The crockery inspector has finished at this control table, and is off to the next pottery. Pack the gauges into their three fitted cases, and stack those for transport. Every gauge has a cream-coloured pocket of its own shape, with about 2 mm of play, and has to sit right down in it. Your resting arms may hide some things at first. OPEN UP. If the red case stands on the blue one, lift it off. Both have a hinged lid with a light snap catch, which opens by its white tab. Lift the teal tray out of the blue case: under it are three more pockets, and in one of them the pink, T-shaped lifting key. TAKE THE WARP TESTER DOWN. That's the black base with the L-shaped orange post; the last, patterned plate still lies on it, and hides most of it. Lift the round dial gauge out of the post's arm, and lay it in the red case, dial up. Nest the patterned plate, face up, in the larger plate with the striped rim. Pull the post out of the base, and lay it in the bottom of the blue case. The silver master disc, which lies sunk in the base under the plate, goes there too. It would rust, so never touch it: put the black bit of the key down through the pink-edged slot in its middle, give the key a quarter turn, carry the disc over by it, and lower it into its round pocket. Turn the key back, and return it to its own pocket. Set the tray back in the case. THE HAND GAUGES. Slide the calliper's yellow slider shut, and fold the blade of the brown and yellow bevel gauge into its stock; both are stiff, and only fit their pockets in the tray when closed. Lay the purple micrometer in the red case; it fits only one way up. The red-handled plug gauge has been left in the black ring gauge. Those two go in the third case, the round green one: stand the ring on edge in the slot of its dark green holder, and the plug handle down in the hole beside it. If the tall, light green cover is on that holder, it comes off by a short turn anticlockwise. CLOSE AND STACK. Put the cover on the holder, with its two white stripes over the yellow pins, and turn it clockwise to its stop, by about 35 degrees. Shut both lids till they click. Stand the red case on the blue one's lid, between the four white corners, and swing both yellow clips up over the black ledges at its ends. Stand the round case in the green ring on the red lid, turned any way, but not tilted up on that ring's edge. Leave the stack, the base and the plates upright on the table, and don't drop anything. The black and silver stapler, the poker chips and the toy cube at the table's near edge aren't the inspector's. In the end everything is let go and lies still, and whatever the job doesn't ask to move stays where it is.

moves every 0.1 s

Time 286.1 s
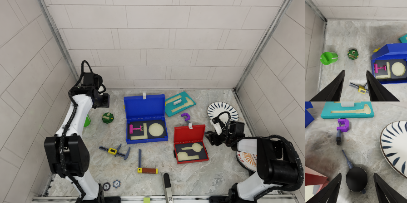C549 R589717373467570564589499546072 L436671392498585553600500503049

R500509498
R500509498
R500508498
R500504498
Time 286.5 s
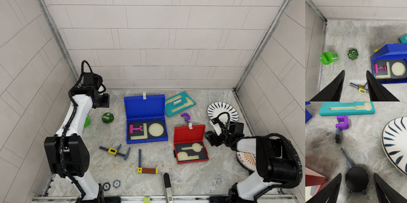C549 R589719372467571563589500546072 L436671392498585553600500503049

hold
hold
hold
hold
R500500500500500500472
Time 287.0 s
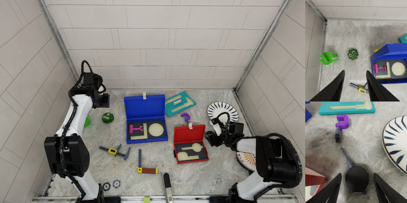C549 R589720372467571562589500546065 L436671392498585553600500503049

R500500500500500500472
R500500500500500500485
R500500500500500500494
R500500500500500500494
R500500500500500500495
R500500500500500500505
R500500500
R499494498498500501500
R499488495497500501500
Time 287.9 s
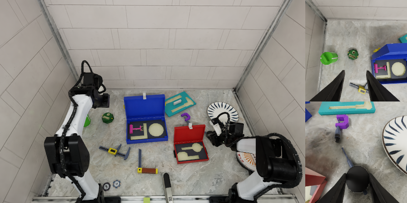C549 R589720372467571562589501546050 L436671392498585553600500503049

R499481495497500501500
R499474497
R499462499498500500500
R498455497497500501500
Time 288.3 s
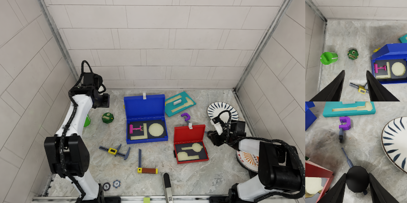C549 R589714370467573560589502546050 L436671392498585553600500503049

R496447494497499501500
R495445491496499501500
R489445485496493501500
R484446480496488501500
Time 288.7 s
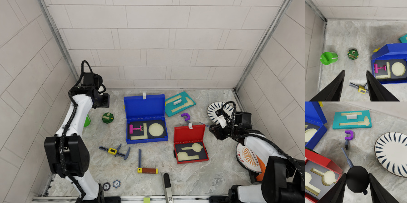C549 R588697370466573560588502548050 L436671392498585553600500503049

R476449474497482501500
R469452470499478502500
R462465467501476502500
R459476467503477502500
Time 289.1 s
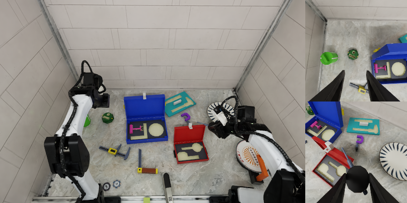C549 R580685364457573553578501562050 L436671392498585553600500503049

R459494470505476502500
R461507474506476502500
R469524477505477502500
R473529483506477502500
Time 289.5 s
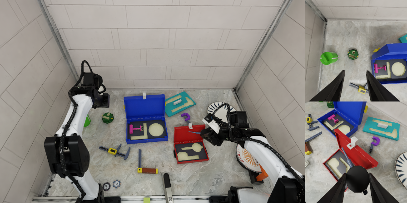C549 R569691355447573543563500577050 L436671392498585553600500503049

R481519492507482503500
R484521496507482503500
R487522497506482503500
R489518497505485503500
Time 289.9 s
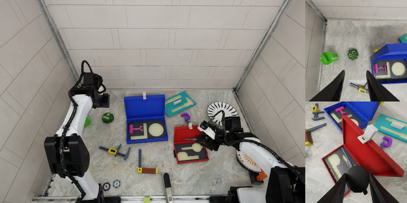C549 R566701353441572536551498586050 L436671392498585553600500503049

R491517497504486503500
R493513499505488503500
R495515499503489503500
R496511497502492503500
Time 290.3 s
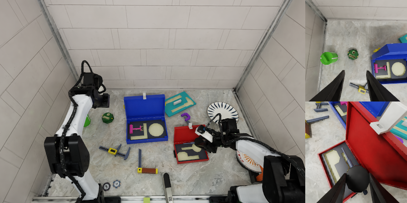C549 R565707353439572532543497590050 L436671392498585553600500503049

R496508497501495504500
R497505497500498504500
R498506497498499504500
R498503497498499504500
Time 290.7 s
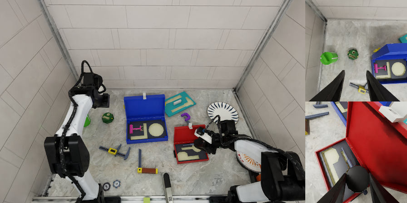C549 R565710353438572531541496591050 L436671392498585553600500503049

R498503496498499504500
R498504495498499504500
R498506494497499504500
R498507494496499504500
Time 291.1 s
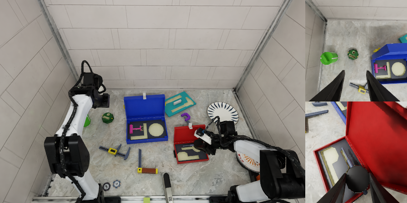C549 R565713352438573530541497591050 L436671392498585553600500503049

R498504495497499504500
R498501496498499504500
R498498496498499504500
R498498496498499504500
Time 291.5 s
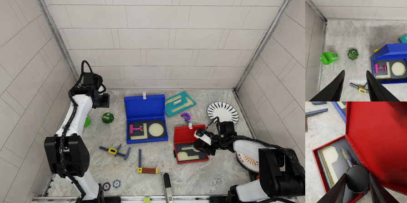C549 R565714352438573530542498591050 L436671392498585553600500503049

R498498496498499504500
R498498496498499504500
R498498496498499504500
R497499495498499503500
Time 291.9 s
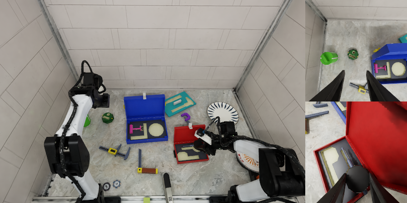C549 R565713352437571530542499591050 L436671392498585553600500503049

R498500496
R499500496
R500501497
hold
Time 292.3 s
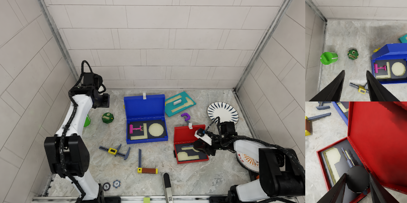C549 R564713351435571528541501591050 L436671392498585553600500503049

hold
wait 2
R500503501
R500505501501500499500
R500507500
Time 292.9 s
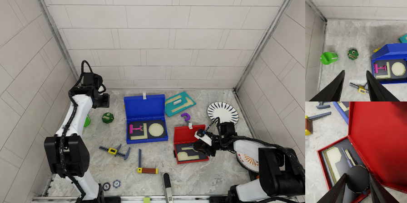C549 R564714350435571527541503591050 L436671392498585553600500503049

R500508500
R500506502502500499500
R500503504
R500500506
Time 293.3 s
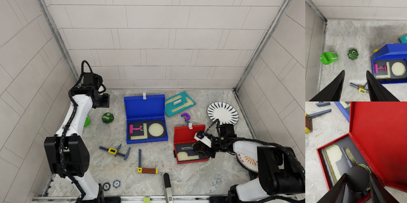C549 R564716349435571526541504591050 L436671392498585553600500503049

R500499506
R500499505
R501499504
R501500503
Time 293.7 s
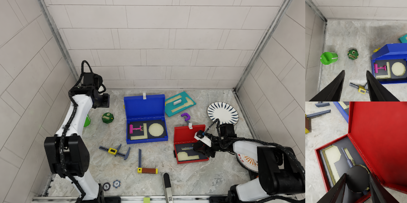C549 R564716350435571528541502591050 L436671392498585553600500503049

hold
hold
hold
hold
R500500502
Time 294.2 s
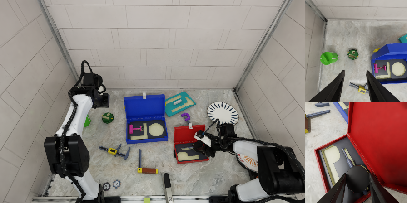C549 R565716351435571528541501591050 L436671392498585553600500503049

R499500504500499499500
R499499504
R499498504
R499496504
